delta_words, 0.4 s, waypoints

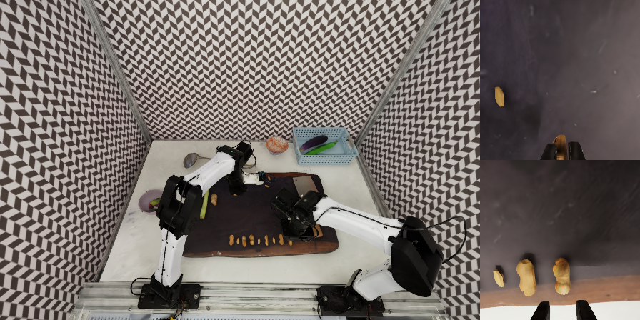R 197 784 282, 0 100 0, 100 0 2, 22. L 3 774 465, 15 99 3, 18 0 -98, 9. Camera 865, 1 77 63, 100 -1 0

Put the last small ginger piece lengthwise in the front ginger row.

R right 0 tipaway 0 close 1 L left 20 up 9 near 61 tipaway 1 ccw 31 tipleft 1 close 9
